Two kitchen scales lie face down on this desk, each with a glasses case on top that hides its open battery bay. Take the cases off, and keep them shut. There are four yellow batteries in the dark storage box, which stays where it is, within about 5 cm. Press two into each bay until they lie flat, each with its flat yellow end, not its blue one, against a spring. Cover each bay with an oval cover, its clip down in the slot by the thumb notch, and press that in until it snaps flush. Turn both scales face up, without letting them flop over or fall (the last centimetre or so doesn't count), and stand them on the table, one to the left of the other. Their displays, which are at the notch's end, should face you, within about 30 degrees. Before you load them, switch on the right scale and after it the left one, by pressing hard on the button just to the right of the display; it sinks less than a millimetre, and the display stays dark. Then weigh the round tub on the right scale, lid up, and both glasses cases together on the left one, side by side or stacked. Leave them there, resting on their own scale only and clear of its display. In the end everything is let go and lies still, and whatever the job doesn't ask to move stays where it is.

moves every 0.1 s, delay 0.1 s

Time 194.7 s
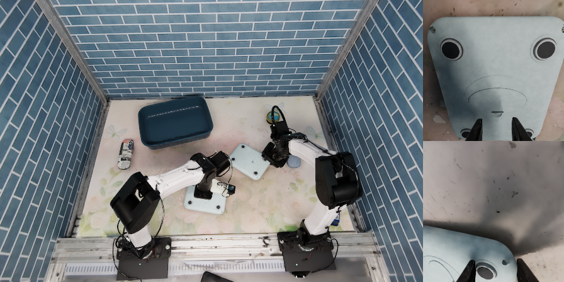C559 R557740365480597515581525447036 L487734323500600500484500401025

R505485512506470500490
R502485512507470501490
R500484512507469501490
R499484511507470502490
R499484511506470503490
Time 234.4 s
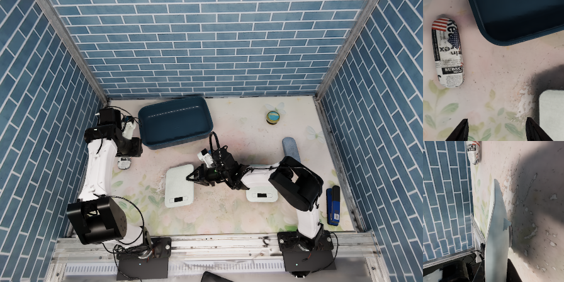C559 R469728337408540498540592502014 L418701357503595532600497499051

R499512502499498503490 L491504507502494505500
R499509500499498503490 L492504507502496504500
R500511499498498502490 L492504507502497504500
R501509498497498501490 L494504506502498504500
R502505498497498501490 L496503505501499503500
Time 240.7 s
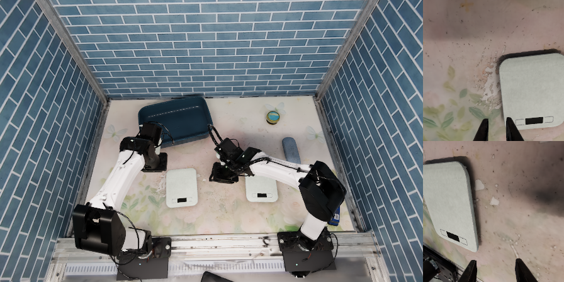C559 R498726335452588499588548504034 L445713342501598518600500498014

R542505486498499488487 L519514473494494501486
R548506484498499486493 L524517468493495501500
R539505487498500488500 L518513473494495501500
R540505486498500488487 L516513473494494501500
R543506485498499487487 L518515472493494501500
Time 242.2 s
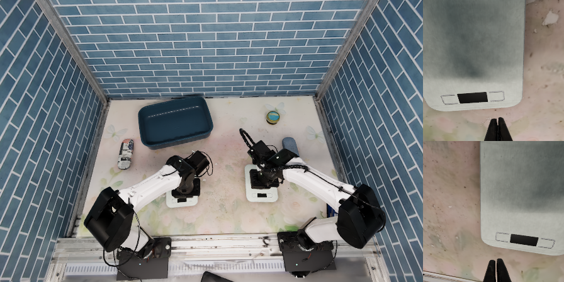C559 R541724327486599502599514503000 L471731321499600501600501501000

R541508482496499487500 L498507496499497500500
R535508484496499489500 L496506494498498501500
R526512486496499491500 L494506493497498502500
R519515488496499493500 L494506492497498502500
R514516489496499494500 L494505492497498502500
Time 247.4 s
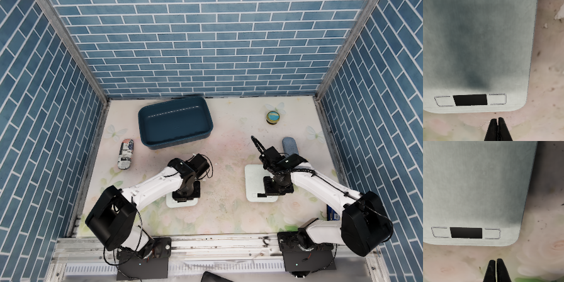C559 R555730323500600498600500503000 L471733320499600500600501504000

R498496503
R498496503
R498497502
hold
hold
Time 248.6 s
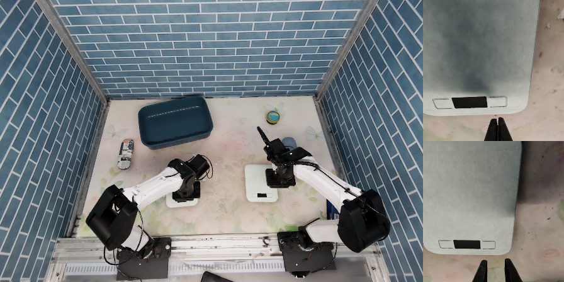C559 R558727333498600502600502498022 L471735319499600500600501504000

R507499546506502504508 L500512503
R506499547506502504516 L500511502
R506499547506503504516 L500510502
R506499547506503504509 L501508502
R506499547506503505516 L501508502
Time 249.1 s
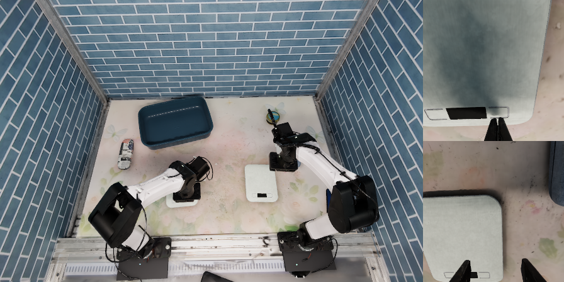C559 R562725350495599510600505493045 L471738320499600500600501504000

R506499548506503505515 L500508502
R506499548506503505508 L499508501
R506500548506503505516 L499509501
R506500548506503505516 L500511501
R506500547506504505508 L500512501
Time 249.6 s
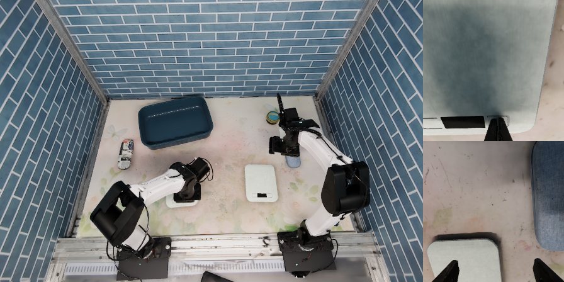C559 R565722368492598517599510488076 L471741320499600500600501504000

R506500548506504505516 L499514500
R507500549506504505515 L499517500
R507501548506504505508 L499520500
R508502548506504505500 L499525500
R507502548506504505500 L499529500
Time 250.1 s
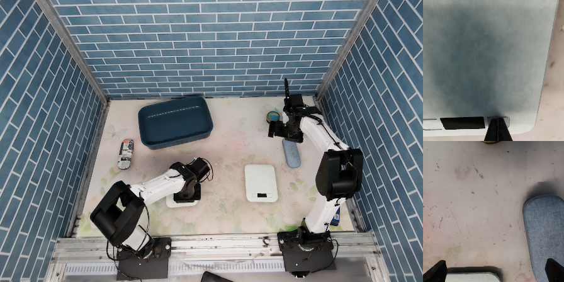C559 R569719386489596525597515482090 L471741320499600500600501504000

R507502548506504505500 L499533500
R507502548505505505500 L499530501
R508503547505505506500 L500529502
R508504545504505506500 L501529503
R508507543503506506500 L501529503
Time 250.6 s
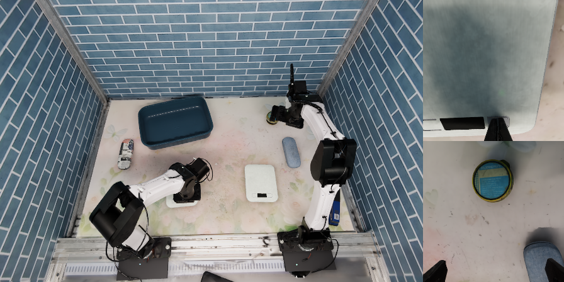C559 R572716405487593535596521480090 L471741320500600501600500504000

R508510543503506506500 L501529503
R505512536502505506500 L501529502
R501522526500504505500 L501514502
R498530518498503504500 L501501502
R495534514498502504500 L500492501
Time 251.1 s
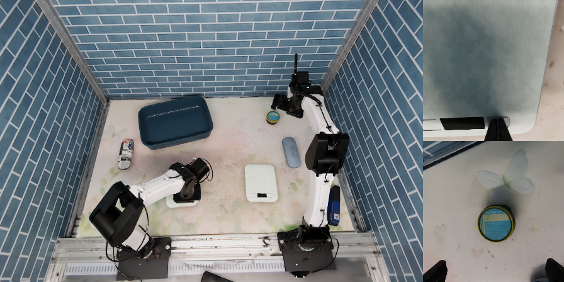C559 R575717418486591540594525476090 L471741320500600501600500504000

R495529512499502503500 L499494500
R496520511501502503500 L499486501
R496512510502501503500 L499481501
R497512509501501503500 L500477502
R496512507 L501477502
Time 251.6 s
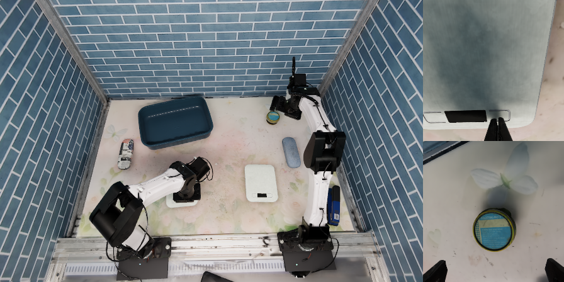C559 R574721419485591538593526475090 L471738319498600499600502504000

R496513507 L500479501
R497511506 L500481501
R498507505 L500482501
R499502503 L501482502
L501481503
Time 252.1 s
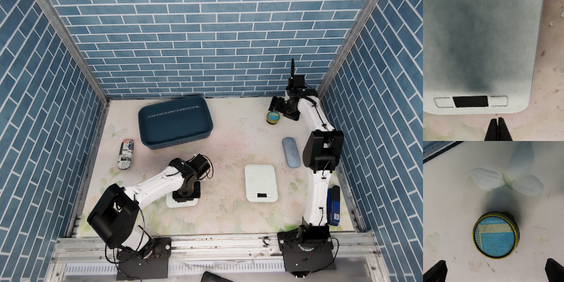C559 R574725421483591538593528474090 L471733319498600498600502504000

L501483503
L501487502
L500490502
L501491502
L501491503502501498500
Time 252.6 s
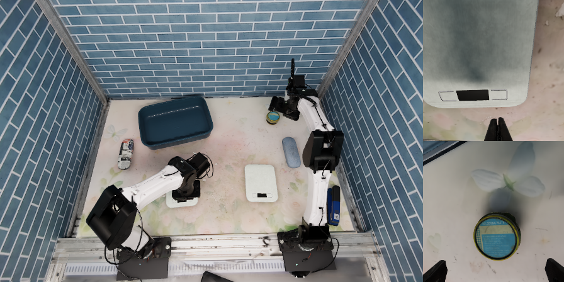C559 R574724421483591539593528474090 L471732319497600498600503504000

L501491503502501498500
L502492503502500498500
L501495503
L500498501
hold
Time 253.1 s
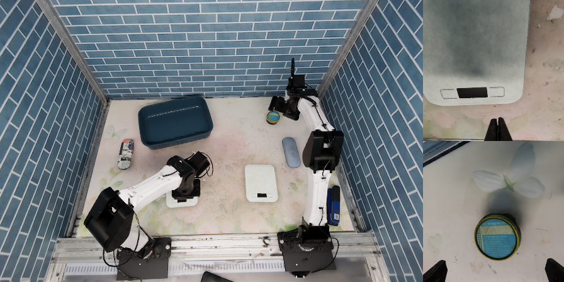C559 R574724421483591539593528474090 L471729320499600500600501504000

hold
R499508501 L488499510500500500514
R497515504 L476497519500500500514
R497521506 L469496524501501500512
R497526506 L468495524501503500516
R497526506 L468495523501505500515
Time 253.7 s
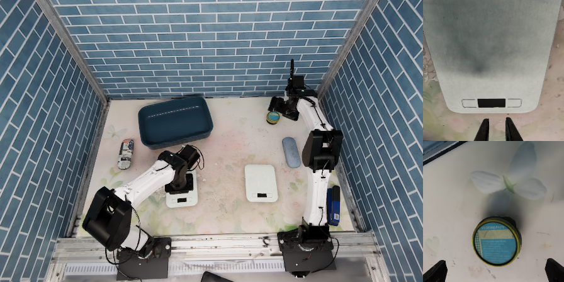C559 R574728423483591539593528474090 L462728326499600500600501508021

R496524505 L468495523500505500508
R495525505 L467496524500505500515
R494527504 L467497524499505501515
R494527503 L469500523498505501508
R495521501 L468502523498506501515
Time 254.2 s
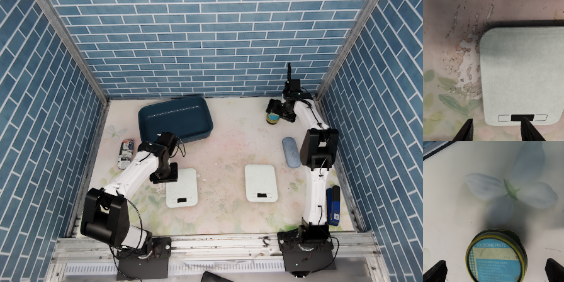C559 R572735425483590540592529475090 L447725337500600502600499509042

R497515499 L468502523498506501515
R498510498 L468502523498505501509
R499509498499500499495 L469502524498505501515
R499508497499500499495 L468502524498505501515
R499508497499500499492 L468502523497505501508
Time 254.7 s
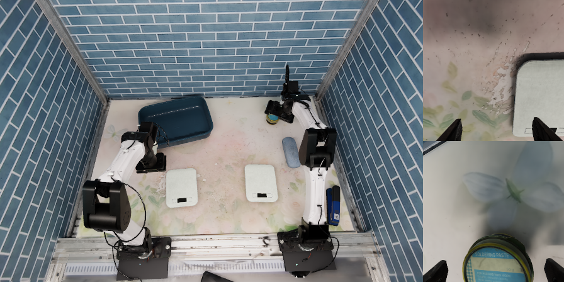C559 R572737426483590540592529475086 L433723347500600502600500507071

R499507497499500499492 L467502523497504501515
R499504498500500499492 L467503523497504501515
R499500500500500499492 L468504522497504500509
R500499500500500500492 L468504522497504500500
R501497501501500500492 L467504523497504500500
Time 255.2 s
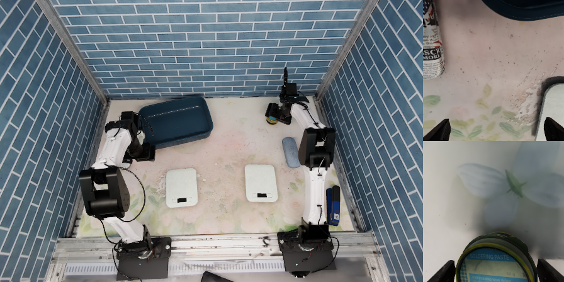C559 R571739425483591538593528475071 L419721357500600503600500506086

R501497501501500500492 L469504522497503500500
R501497501500500500492 L468504522497503500500
R501497500500500500492 L468505522497503500500
R501497500500500500495 L469505521496503500500
R503487498500500500495 L469508521496503500500
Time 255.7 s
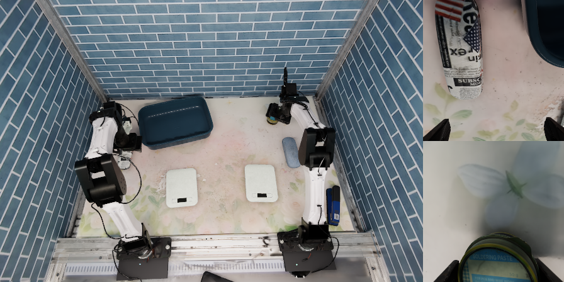C559 R571739425483591539593528475066 L404719368499600504600501506086

R504478495500500500506 L468511521496503500500
R504475495 L475513515495502499500
R500467485 L484523508495502499500
R497458475 L493532502495502499500
R496455472 L498534501496502499500
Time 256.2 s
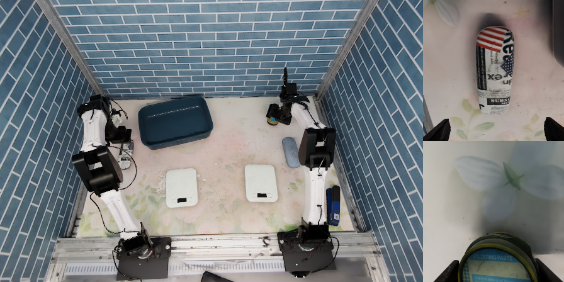C559 R571738420483592534593526474066 L394720374499600503600501505086

R494453470505500500500 L499531501496501499500
R491458470505500500500 L499525502497501500500
R488466464504500500500 L499520501
R484472464504500500500 L500518500
R484475464505500500500 L500517500
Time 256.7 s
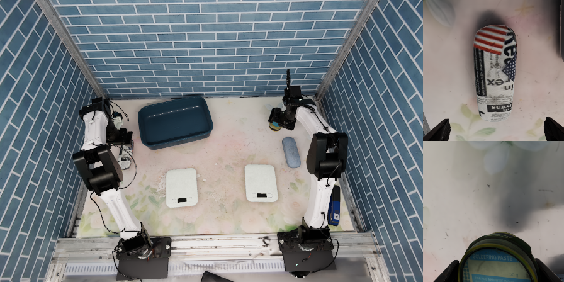C559 R568728405484593533593526474066 L394723374499600502600500503086

R486476466506501500500 L500516499
R487479466506501501500 L500515499
R487482466506501501500 L501511499
R487485465506501501500 L500505500
R486488465506501500500
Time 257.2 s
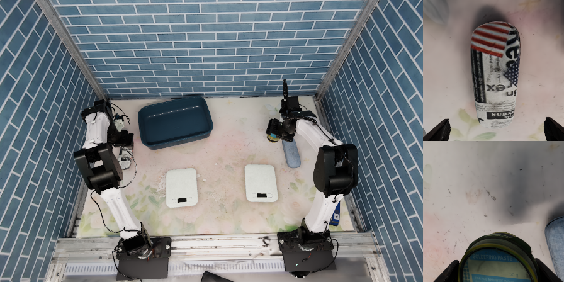C559 R563725387483593533593526474066 L394728374500600500600500503086

R486490465506501501500
R486490465507502501500
R486491465506502501500
R486491465506502501500
R486492465506502501500
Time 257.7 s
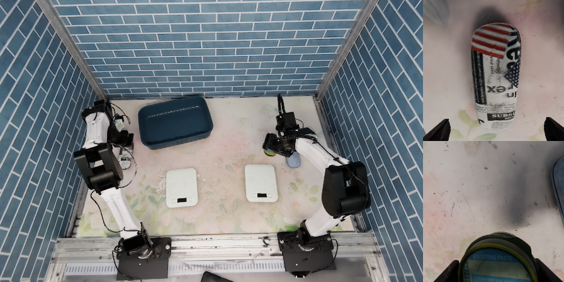C559 R557726370483593534593526475066 L394728374500600500600500503086

R492493478505502501500
R493494477505503501500
R492495474505503500500
R489498463504502500500
R491495474504501501500
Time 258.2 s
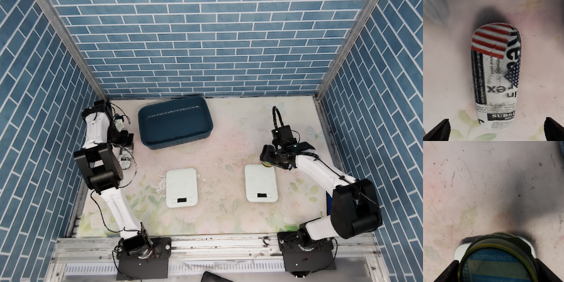C559 R553726356483592535593527476066 L394728374500600500600500503086

R493496476504503501500
R493499475503503500500
R493502469502503500500
R494499477502502500500
R498504485502504500500
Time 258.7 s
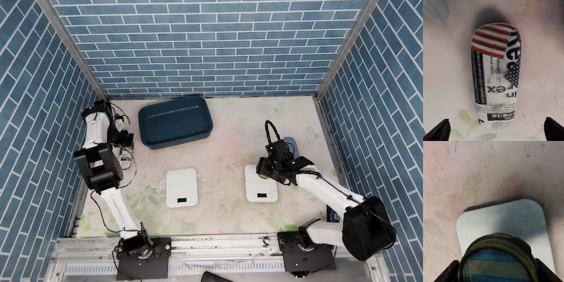C559 R548726345481591537593528477066 L394728374500600500600500503086

R499509490501504499500
R498512491501503499500
R498509498503502500500
R498507504504502501500
R499506506504502501500
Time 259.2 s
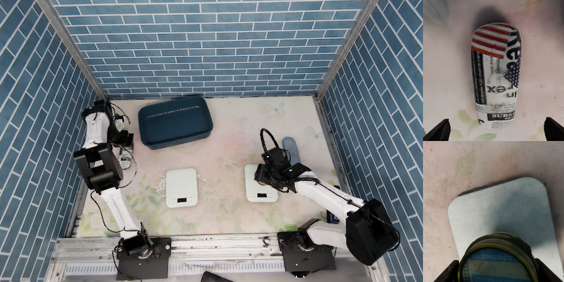C559 R548731341483592536593527475066 L394728374500600500600500503086

R498507506503502500500
R498508506
R498509505
R500507504
R500504503
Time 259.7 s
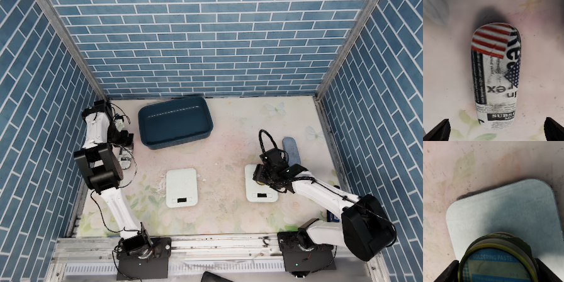C559 R547734342483592537593527474066 L394728374500600500600500503086

R500501503
R501500503
R501501502
R501501501
hold
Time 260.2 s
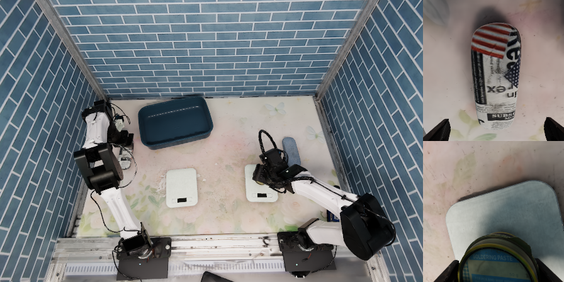C559 R546734343483591538593528474066 L394728374500600500600500503086

hold
hold
hold
hold
hold
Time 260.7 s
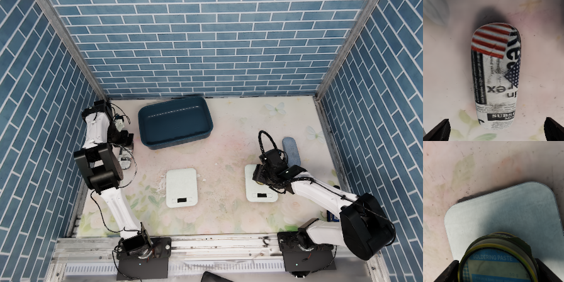C559 R547734343484591539593527474066 L394728374500600500600500503086

hold
R500499500500499500518 L500511502
R500499500500499500518 L499521504
R500499500500499500511 L499530503
L498535504500501500500
R504486496 L498538504
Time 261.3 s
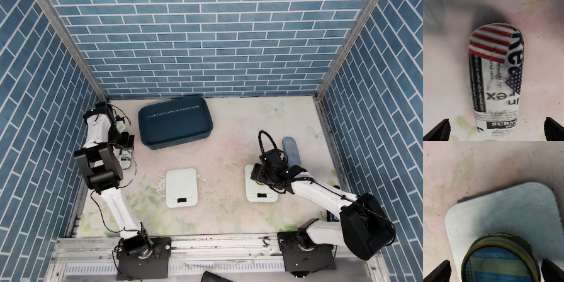C559 R547734343484591539593528474083 L394733374499600500600501503086

R507473493 L499539504
R516465498501498498500 L499529504
R523462507502495497500 L499519503
R522476506500495496500 L499511503
R525488509499492493500 L500509501499500499495
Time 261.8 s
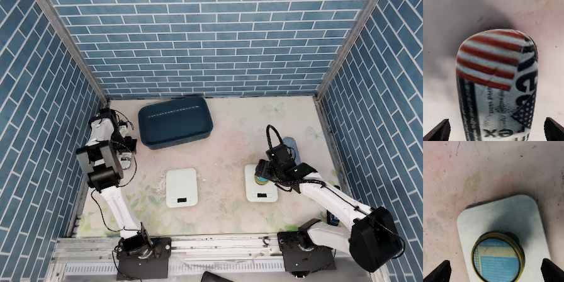C559 R553723345485589544593528475083 L393740375499600501600501502086

R526493512499490492500 L500509499498500499495
R529492519500489492500 L500509498498500499492
R531492524501488491500 L500508498498500499492
R530495525502486491500 L500505499499500500492
R529496524502486491500 L500503499499500500492
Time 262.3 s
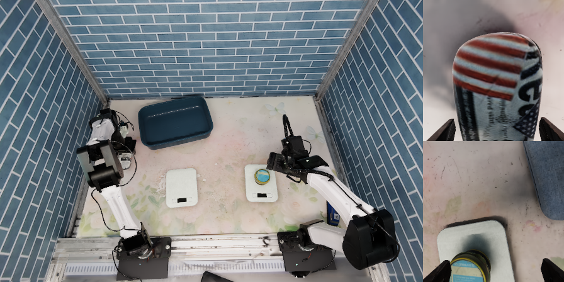C559 R565721352491590544597518482083 L393742375500600500600500502074

R529496527503486491500 L499501500500500500492
R529494531504486491500 L500501499500500500492
R528493533505487492500 L500501499500500500492
R529495534506487492500 L500501499500500500492
R529497535506486492500 L500500500500500500492
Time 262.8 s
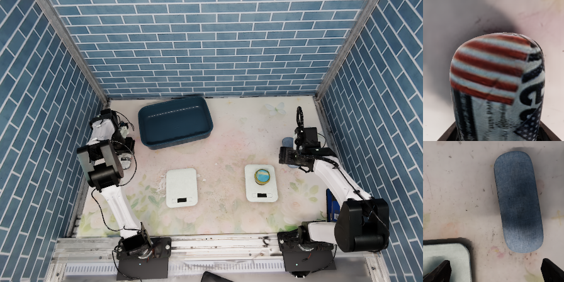C559 R579722361498590545599506492083 L393743375500600500600500502060

R523498531506488493500 L500499500500500500492
R514508528505490495500 L500487500500500500495
R506518525504491497500 L500475500500500500495
R502515520503494499500 L504461498500500500506
R501510513502496501500 L508450497
